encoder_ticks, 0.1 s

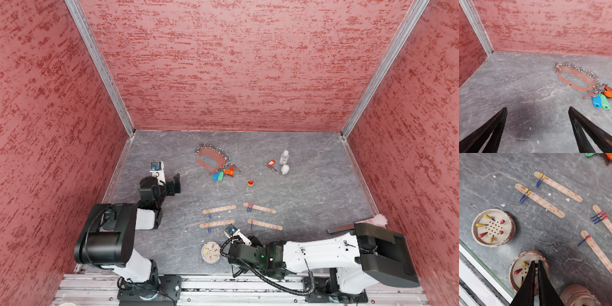R joints 81 89 42 -15 23 31, 120 12 52, 47 35 -81, 68 -73 7, 4. L joints 2 90 21 47 3 -4, 388 308 99, 93 -2 -37, 0 -100 7, 92. Camera -124 56 882, 63 -1 -77, 1 -100 1
2965,3062,2528,1878,2313,2399,4,2069,3067,2286,2582,2079,2007,92

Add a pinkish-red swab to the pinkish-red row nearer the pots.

2954,3032,2570,1845,2306,2384,0,2069,3067,2286,2582,2079,2007,92
